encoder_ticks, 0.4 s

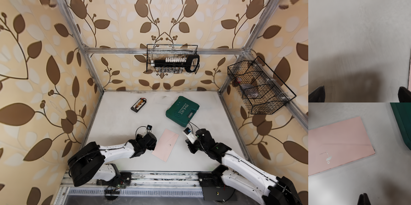R joints 33 52 24 -23 -5 -8, 207 -150 84, 49 43 -76, 67 -74 2, 0. L joints -53 77 30 -11 -25 -27, 235 113 48, 62 -13 -77, -29 -96 -7, 89. Camera -125 61 893, 63 1 -77, 1 -100 0
2424,2636,2325,1791,1992,1962,0,1445,2927,2391,1921,1761,1740,89

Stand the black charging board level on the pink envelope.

2215,2462,2300,1617,1947,1919,0,1642,2998,2523,1937,1941,1952,94
